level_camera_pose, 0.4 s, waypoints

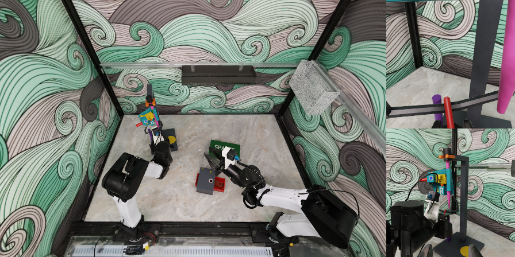R 63 605 379, -76 -25 60, 62 0 78, 33. L -208 715 563, -43 3 90, 90 0 43, 21. Camera 879, 0 77 64, 100 0 0
R516651345424475560562500578033 L448679391457503590590500543021

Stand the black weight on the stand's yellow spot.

R516651345424475560562500578034 L453679379456505590590500544022
